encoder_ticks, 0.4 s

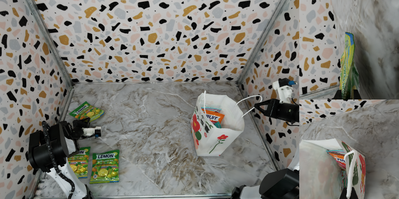R joints -37 80 92 -73 -46 -18, 306 -383 320, 70 37 -61, 8 -89 -45, 4. L joints 25 111 35 51 39 107, 422 385 52, 90 -27 -33, -32 9 -94, 14. Camera -115 58 883, 63 -1 -77, -2 -100 0
1625,2958,3092,1214,1527,1845,4,2330,3314,2443,2630,2489,3264,14

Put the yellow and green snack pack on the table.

1600,2960,3102,1253,1520,1844,2,2334,3348,2440,2685,2510,3271,12
